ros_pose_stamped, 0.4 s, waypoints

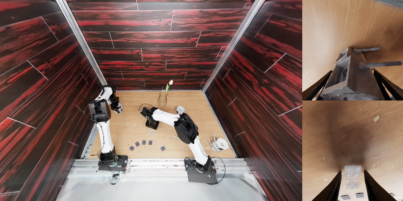R 262 37 16, -1 0 -100, -29 -96 1, 51. L 435 391 60, -4 -1 -100, 96 28 -4, 93. Camera -58 26 795, 63 4 -78, 5 -100 -1
right_pose: {position: {x: 0.2624, y: 0.0366, z: 0.0158}, orientation: {x: 0.989, y: -0.149, z: -0.005, w: 0.003}}
right_gripper: {position: 0.0512}
left_pose: {position: {x: 0.4350, y: 0.3905, z: 0.0601}, orientation: {x: -0.599, y: -0.800, z: 0.015, w: 0.016}}
left_gripper: {position: 0.0933}

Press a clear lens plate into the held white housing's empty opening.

right_pose: {position: {x: 0.2618, y: 0.0360, z: 0.0151}, orientation: {x: 0.990, y: -0.144, z: -0.002, w: 0.002}}
right_gripper: {position: 0.0514}
left_pose: {position: {x: 0.4369, y: 0.3897, z: 0.0718}, orientation: {x: -0.603, y: -0.798, z: 0.001, w: 0.001}}
left_gripper: {position: 0.0940}
